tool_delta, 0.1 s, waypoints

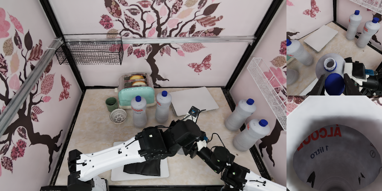R 192 700 347, -59 10 80, 81 0 59, 77. L 170 558 313, 55 52 65, 76 1 -65, 31. Camera 918, -2 75 66, 100 2 0

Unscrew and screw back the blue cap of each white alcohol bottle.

R500500500499499501460 L505491490503502498469
